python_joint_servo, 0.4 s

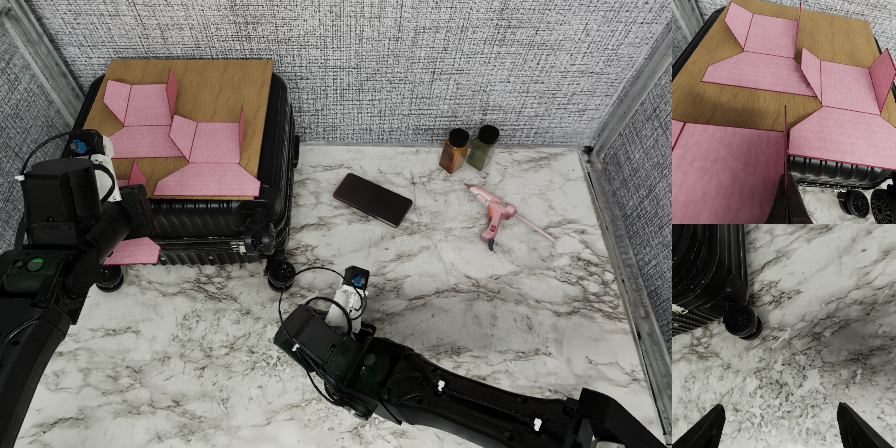R joints 59 97 66 -22 28 66, 281 23 121, 66 20 -72, -13 -92 -37, 80. L joints -2 77 74 -31 -3 -10, 408 306 289, 82 4 -57, 13 -99 11, 0. Camera 2 -10 862, 53 2 -85, 2 -100 -1
right.servo_j([1.033, 1.700, 1.148, -0.390, 0.482, 1.159])
right.gripper.move(0.080)
left.servo_j([-0.030, 1.348, 1.299, -0.546, -0.060, -0.179])
left.gripper.move(0.000)

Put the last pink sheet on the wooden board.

left.servo_j([0.119, 1.792, 1.759, -0.545, 0.188, -0.075])
